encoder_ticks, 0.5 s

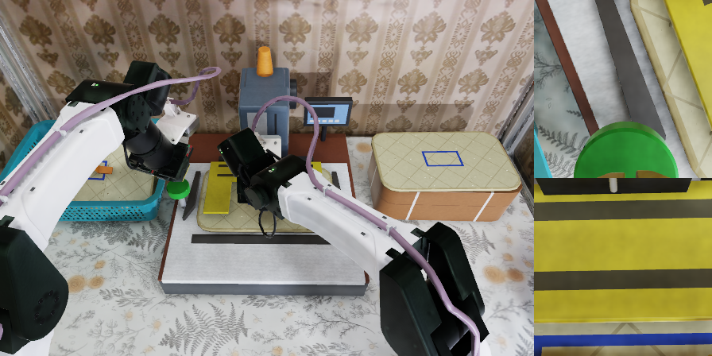R joints 37 139 124 -39 25 30, 510 22 103, 67 1 -74, 1 -100 0, 51. L joints -15 125 124 -68 3 8, 490 190 167, 34 -12 -93, -35 -94 0, 0. Camera 8 -4 704, 66 3 -75, 2 -100 -2
2472,3629,3455,1608,2333,2394,51,1875,3471,3459,1278,2080,2141,0

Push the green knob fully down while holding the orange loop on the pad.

2473,3632,3452,1601,2330,2396,41,1878,3466,3342,1391,2082,2143,0
